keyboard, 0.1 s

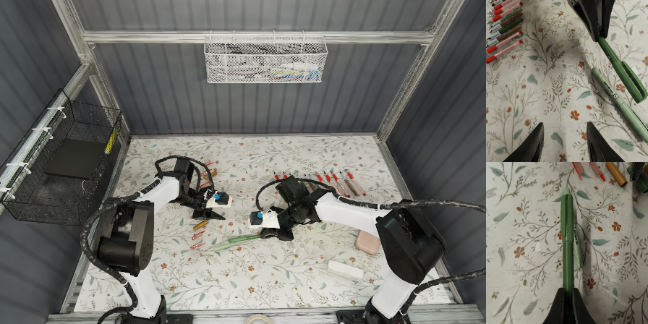R 62 815 380, -62 78 -9, -15 -1 99, 10. L -72 790 452, 75 66 1, -17 21 -96, 46. Camera 877, -1 77 64, 100 1 0

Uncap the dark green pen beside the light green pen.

R> d8 r1 w5 e4 x4 L> d9 f2 s2 e1
